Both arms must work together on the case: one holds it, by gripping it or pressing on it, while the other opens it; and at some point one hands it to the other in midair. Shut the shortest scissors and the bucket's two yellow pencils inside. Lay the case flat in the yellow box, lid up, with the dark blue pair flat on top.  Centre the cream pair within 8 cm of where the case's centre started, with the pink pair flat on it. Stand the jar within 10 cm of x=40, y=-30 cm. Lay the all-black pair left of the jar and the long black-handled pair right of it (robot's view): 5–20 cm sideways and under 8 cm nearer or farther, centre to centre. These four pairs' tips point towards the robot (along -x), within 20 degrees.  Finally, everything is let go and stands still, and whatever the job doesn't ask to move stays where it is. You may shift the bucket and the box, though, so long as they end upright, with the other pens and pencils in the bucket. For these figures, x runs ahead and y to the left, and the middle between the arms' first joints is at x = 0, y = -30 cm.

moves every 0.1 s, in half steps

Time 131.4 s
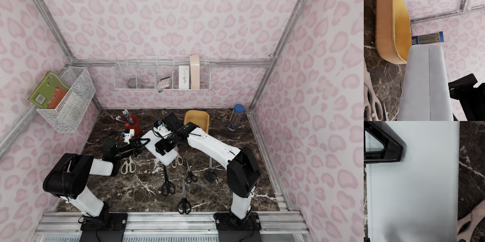C550 R478678360450584522563518576088 L459680368586507551515402488028

R495516493494500503500
R495516493494500503500
R497516494494500503500
R494514487494500503500
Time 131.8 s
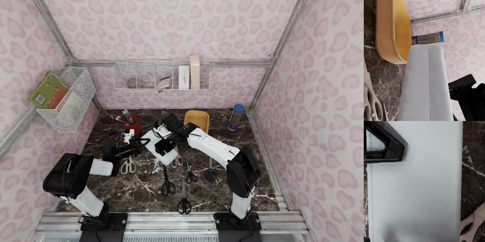C550 R478679360449583521562519576088 L459680368586507551515402489028

R488510484
R485502482
R483498481
R485498482
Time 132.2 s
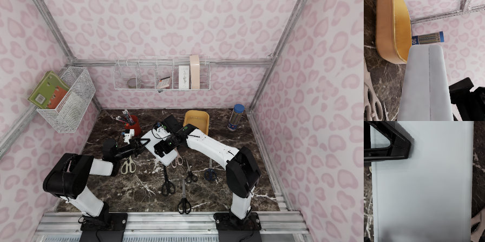C550 R476680358448583520562521575088 L459680368586507551515402489028

R491498488
R496500495507502495500
R498504499512504491500
R498508499519506483500
